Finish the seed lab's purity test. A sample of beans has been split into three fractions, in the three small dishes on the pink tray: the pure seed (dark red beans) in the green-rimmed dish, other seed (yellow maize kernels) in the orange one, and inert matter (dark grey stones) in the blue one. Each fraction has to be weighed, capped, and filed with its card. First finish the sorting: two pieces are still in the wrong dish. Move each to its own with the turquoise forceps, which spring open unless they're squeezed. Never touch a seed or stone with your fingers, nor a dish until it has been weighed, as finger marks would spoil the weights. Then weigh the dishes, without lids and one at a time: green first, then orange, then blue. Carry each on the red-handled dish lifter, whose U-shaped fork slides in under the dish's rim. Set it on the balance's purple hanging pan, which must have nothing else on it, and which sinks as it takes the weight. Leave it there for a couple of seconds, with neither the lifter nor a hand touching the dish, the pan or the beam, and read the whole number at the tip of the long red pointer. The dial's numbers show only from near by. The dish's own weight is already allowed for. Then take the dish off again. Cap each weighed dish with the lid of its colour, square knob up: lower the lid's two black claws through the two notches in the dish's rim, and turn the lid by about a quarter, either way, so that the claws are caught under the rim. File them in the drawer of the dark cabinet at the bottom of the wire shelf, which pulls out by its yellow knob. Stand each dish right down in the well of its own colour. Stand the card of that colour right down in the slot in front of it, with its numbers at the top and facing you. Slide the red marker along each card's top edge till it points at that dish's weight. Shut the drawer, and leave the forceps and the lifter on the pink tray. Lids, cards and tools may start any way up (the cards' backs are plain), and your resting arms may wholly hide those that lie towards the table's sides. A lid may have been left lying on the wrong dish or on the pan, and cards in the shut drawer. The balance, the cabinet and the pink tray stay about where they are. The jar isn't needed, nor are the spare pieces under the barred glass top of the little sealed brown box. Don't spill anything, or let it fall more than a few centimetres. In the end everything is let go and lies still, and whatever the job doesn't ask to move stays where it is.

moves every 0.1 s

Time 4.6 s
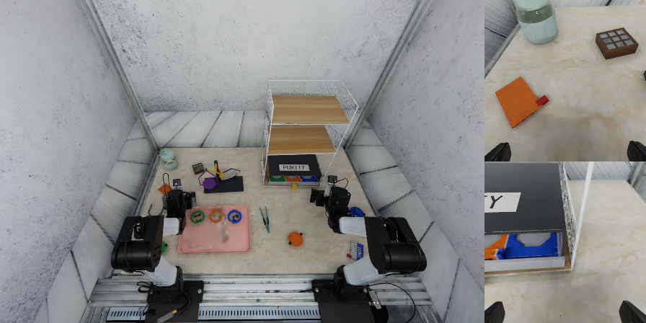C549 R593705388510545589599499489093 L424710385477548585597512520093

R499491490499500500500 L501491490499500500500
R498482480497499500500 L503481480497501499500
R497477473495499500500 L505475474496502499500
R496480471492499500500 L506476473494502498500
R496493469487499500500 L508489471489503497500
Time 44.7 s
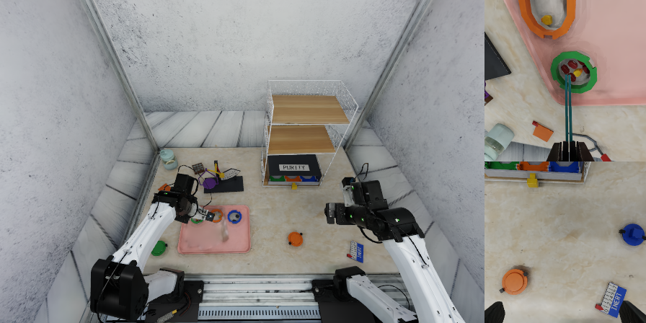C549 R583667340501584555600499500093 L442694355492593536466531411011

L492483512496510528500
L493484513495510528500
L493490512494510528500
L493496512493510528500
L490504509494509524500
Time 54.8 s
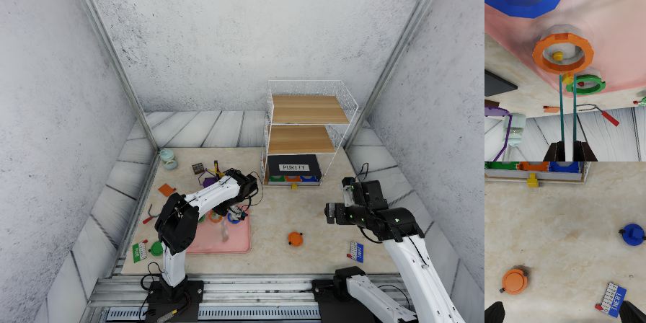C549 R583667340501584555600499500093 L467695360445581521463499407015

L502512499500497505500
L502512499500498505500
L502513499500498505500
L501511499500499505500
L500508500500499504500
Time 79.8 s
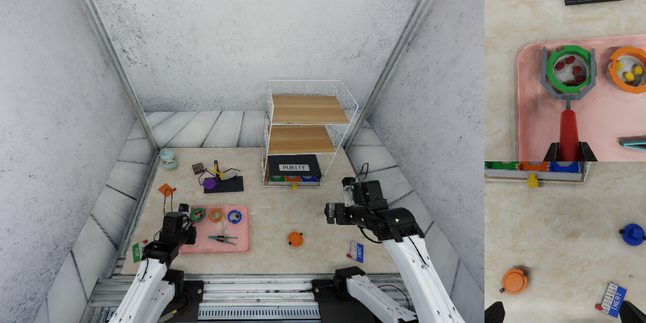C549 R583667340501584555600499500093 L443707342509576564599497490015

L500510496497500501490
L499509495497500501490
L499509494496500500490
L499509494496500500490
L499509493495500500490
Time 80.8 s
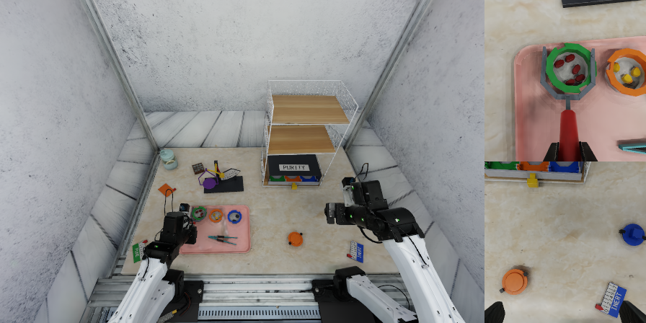C549 R583667340501584555600499500093 L444707343510575565599496489015

L499506494497500501490
L498506494497500501490
L498506494497500501490
L499506494497500501490
L499506494497500501490
L499506494497500501490
L498506494497500501490
L498506494497500501490
L499506499497500501490
L500506503497500501490
L500506503497500501490
L499505502497500501490
L498499501
L498493501
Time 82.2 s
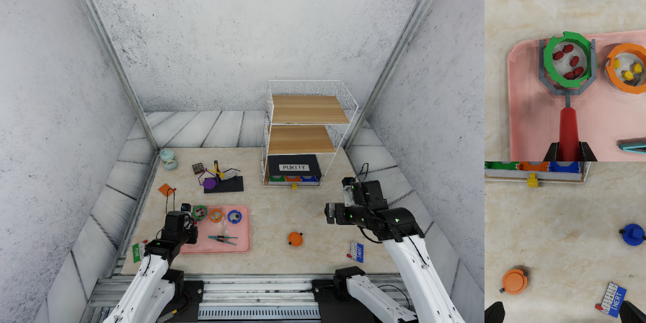C549 R583667340501584555600499500093 L445709343511578562599495488014

L497488502
L497485503
L497480505
L498476507503499501490
L498476509505499501490
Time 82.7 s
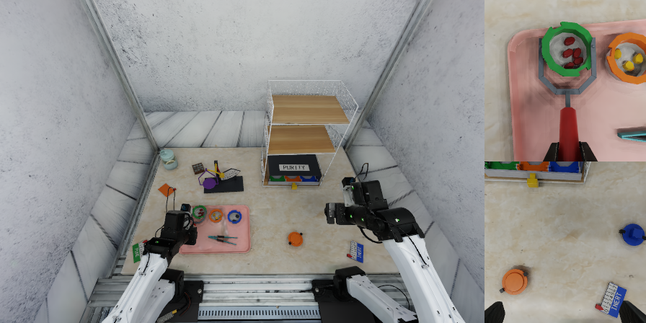C549 R583667340501584555600499500093 L444709340510581557599496488014

L499478511507499500490
L499479514508499500490
L499479514508498500490
L499479514508498500490
L499479514508498500490
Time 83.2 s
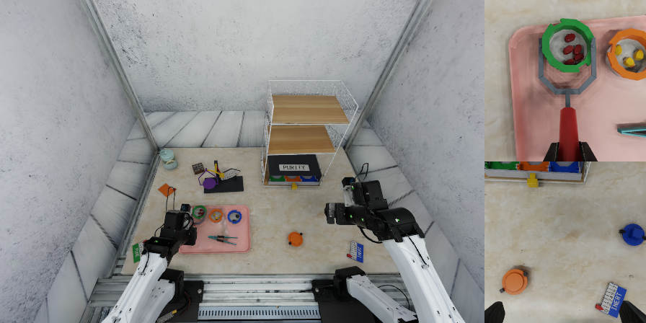C549 R583667340501584555600499500093 L444708339509582556599497488014

L500480515509498500490
L500482515509499499490
L502483515509499498490
L503483514509500498490
L504484514508500498490
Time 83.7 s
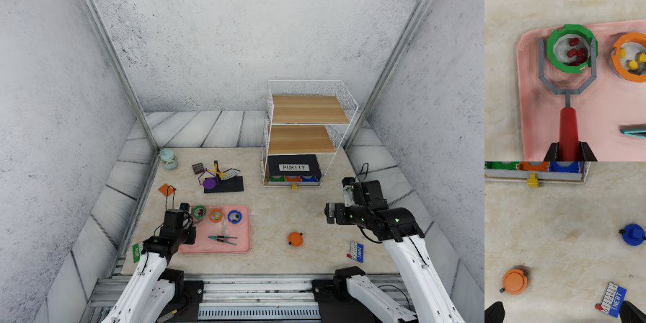C549 R583667340501584555600499500093 L443706340507582557599498490014

L503487512507500498490
L502491509505500498490
L502496504503500498490
L502498501
L502500500
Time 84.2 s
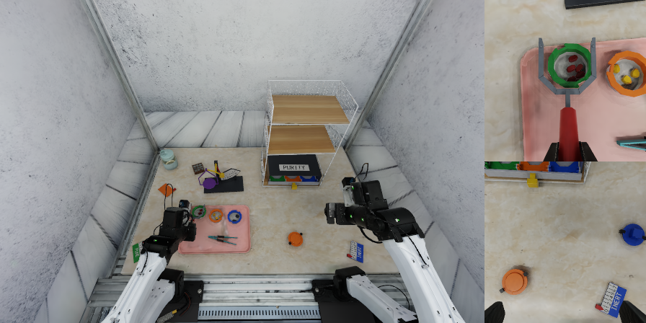C549 R583667340501584555600499500093 L443704343508578562599498490014

L502502499
L501502499
L501501499
L501502498
L500502499
L500502499
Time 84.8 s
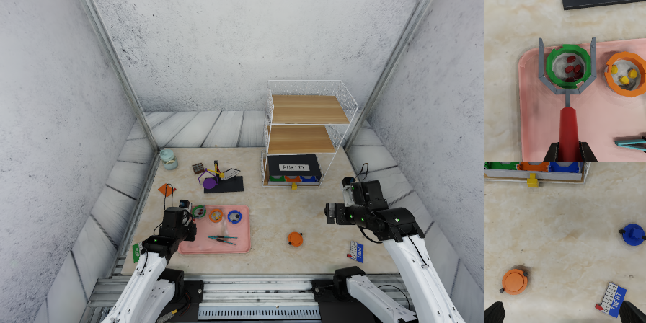C549 R583667340501584555600499500093 L444704343509578562599497489014

L500502499
L500501499
L500501499
L499507499
L499513499
L500518499
L500521498
L500514500
L500508501
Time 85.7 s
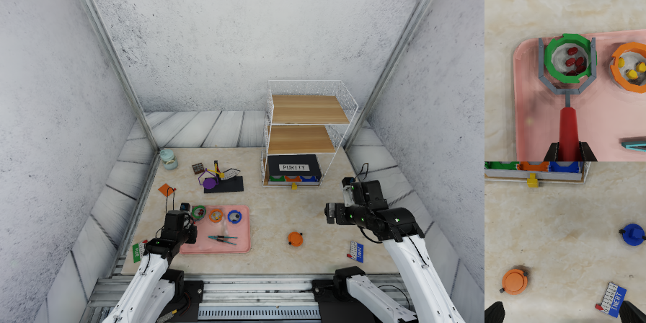C549 R583667340501584555600499500093 L444708343509578561599497490014

L500503502
L500504500
L499505492
L498505485
L497505480
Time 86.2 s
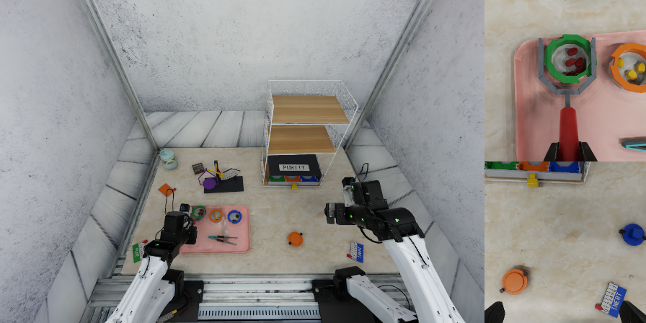C549 R583667340501584555600499500093 L444708342509577563599497490014

L497504477496500501490
L497504481489500502490
L498503485482500503490
L498494491480500503490
L499486496482500503490
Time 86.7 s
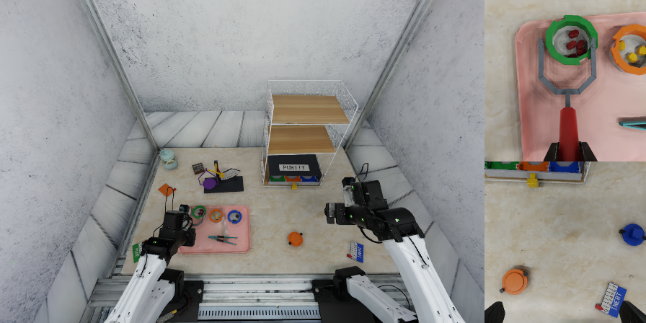C549 R583667340501584555600499500093 L443706338508584553599497490014

L499486494483500503490
L499489490482501503490
L498495482486500502490
L497499477491500502490
L497502477494500501490
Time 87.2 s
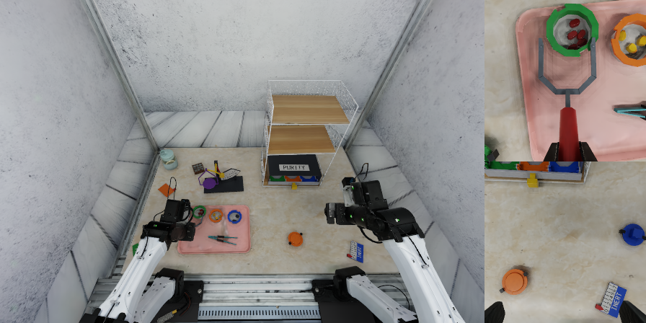C549 R583667340501584555600499500093 L443702336506591541600498491014

L496500479496500501490
L497501480495500501490
L497501482495501501490
L498496485495501501490
L498490488495501501490
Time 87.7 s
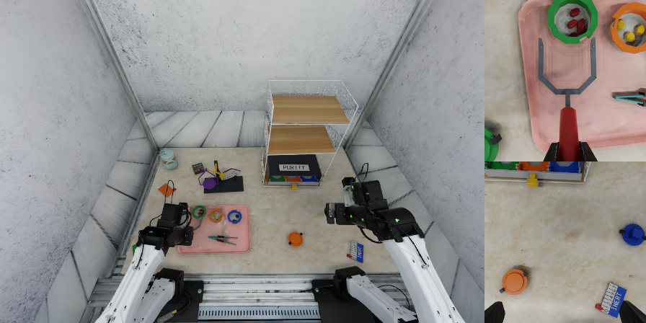C549 R583667340501584555600499500093 L442701332506591540600498491014

L499489491496501501490
L500491494
L500498493497501501490
L499500493497500501490
L499499495
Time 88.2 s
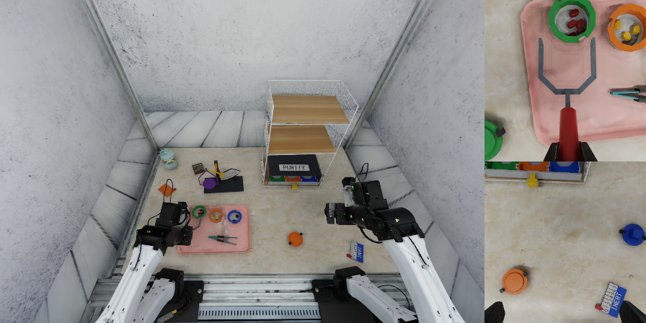C549 R583667340501584555600499500093 L442698331506592540600498491014

L499499495
L499498496
L500498498
hold
hold
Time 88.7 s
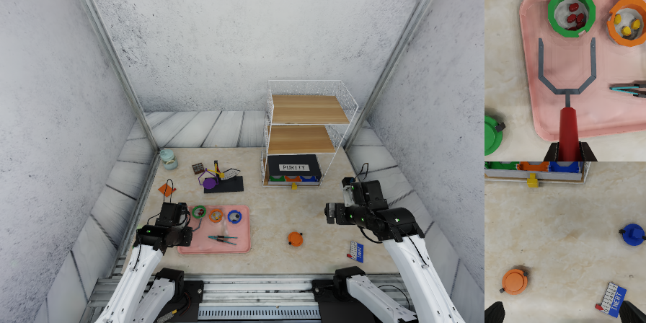C549 R583667340501584555600499500093 L442698330506592538600498491014

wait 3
L500493502504500500490
L500486503508501499490
L501492506508501499490
L501501507507501499490
L501509508504501500490
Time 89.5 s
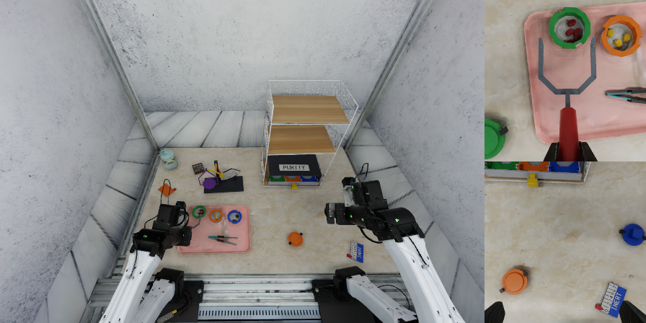C549 R583667340501584555600499500093 L442695331507589545599497490014

L501515507503500500490
L501516506
L501514506503501500490
L500513507503500500490
L500513507503500500490
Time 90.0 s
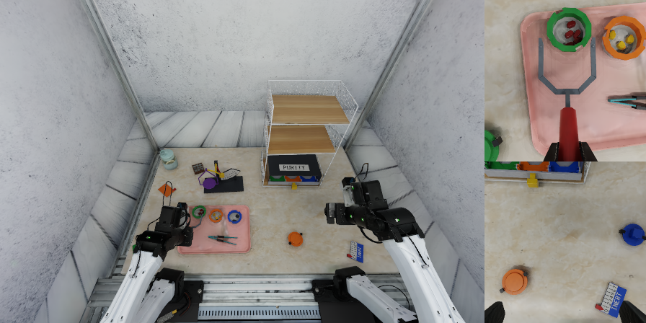C549 R583667340501584555600499500093 L443699333507588547599497490014

L500511506
L500508505
L500506503
L499506502
L499507501
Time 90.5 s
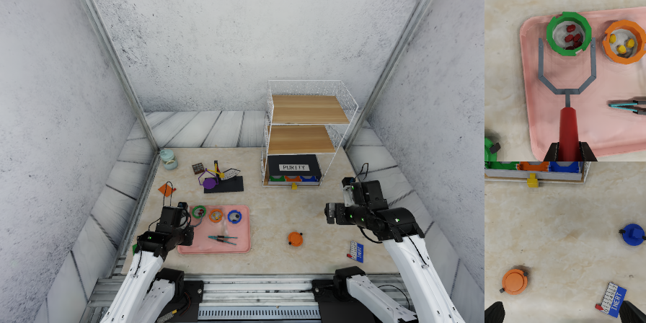C549 R583667340501584555600499500093 L443700334507587549599497490014

L499507501
L499506500
L499503501
hold
hold
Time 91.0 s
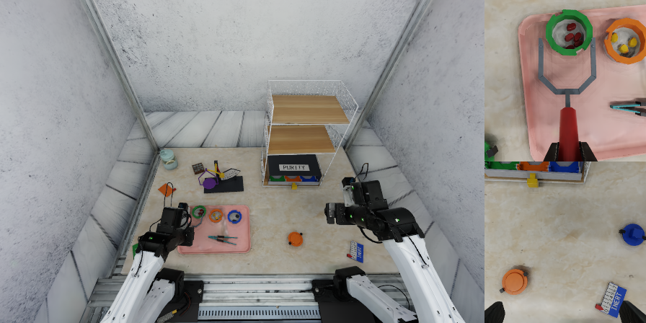C549 R583667340501584555600499500093 L443701334507587549599497490014

hold
hold
hold
L499507499493503501490
L499513499486506503490
L500514504487505502490
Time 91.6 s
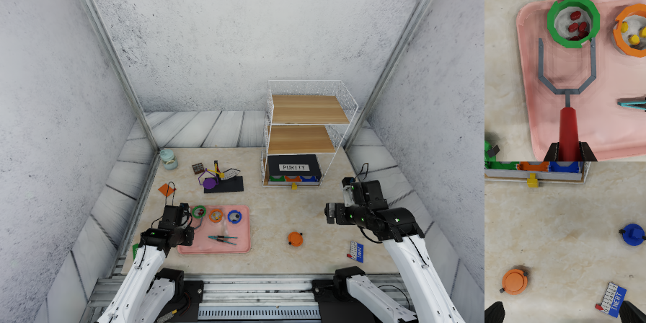C549 R583667340501584555600499500093 L442704335506591542599499488014

L503508509494504500490
L502504511497502500490
L503501515
L504501517505501498490
L504501519512501497490
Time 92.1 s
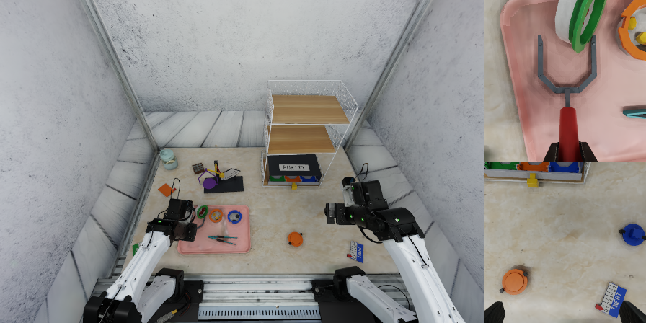C549 R583667340501584555600499500093 L443708338506593537599499486014

L504503517515501497490
L503506514514500497490
L503502513512500497490
L503497515509500498490
L503494515506500498490
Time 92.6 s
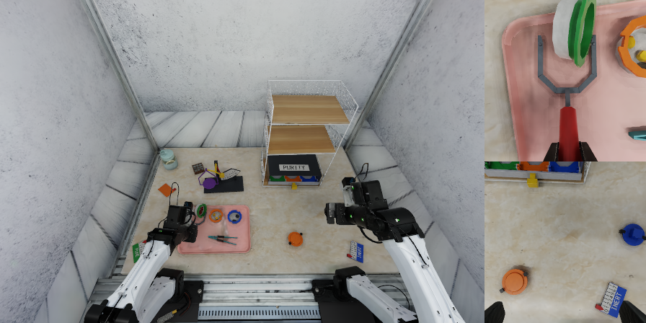C549 R583667340501584555600499500093 L443711342508587549599500485014

L504495515504500498490
L504496514
L504495513
L503493510
L503492508
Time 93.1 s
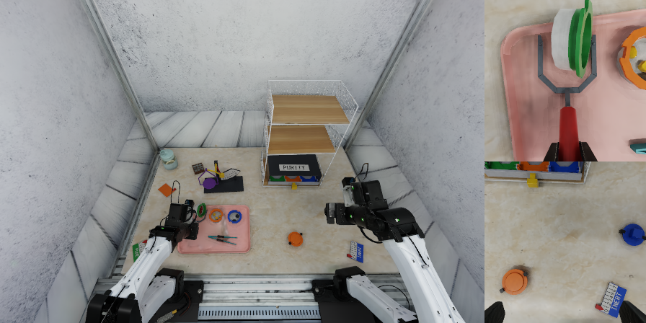C549 R583667340501584555600499500093 L444712344508587549599500485014

L503492506
L503492506
L503492507
L503492507
L502492506
L502493506
L502495503
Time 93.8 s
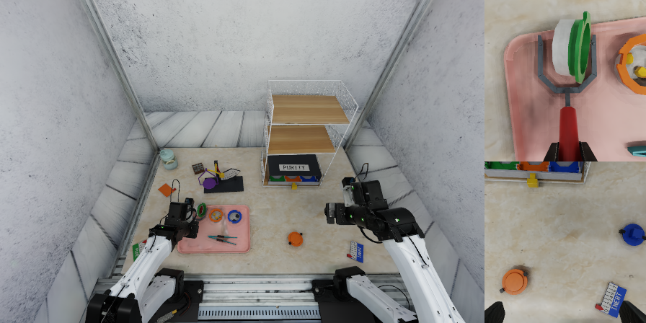C549 R583667340501584555600499500093 L444711346508586551599500485014

L501498501
hold
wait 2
L500499497
L499499495
L499498493
